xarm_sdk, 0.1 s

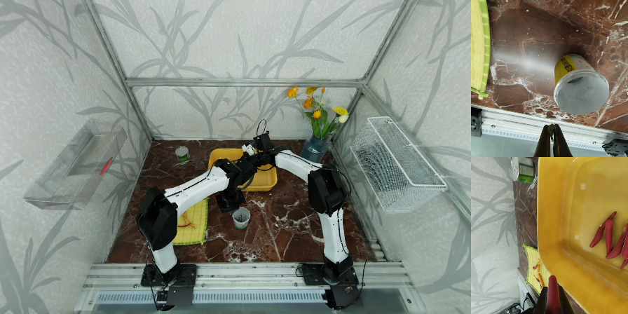R 424 51 138, 10 81 -58, 6 -59 -81, 8. L 202 71 141, -10 -3 -99, 32 -95 0, 3. Camera -128 59 868, 64 -1 -76, 0 -100 0
right.set_servo_cartesian([423.7, 51.4, 137.8, -125.7, -5.9, -2.6])
right.set_gripper_position(76)
left.set_servo_cartesian([202.0, 70.7, 141.2, -179.9, 6.3, 18.4])
left.set_gripper_position(28)

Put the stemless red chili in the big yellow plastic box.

right.set_servo_cartesian([438.8, 19.5, 95.8, -133.5, -6.0, -1.6])
right.set_gripper_position(58)
left.set_servo_cartesian([209.8, 44.5, 123.2, -180.4, 3.0, 14.1])
left.set_gripper_position(0)
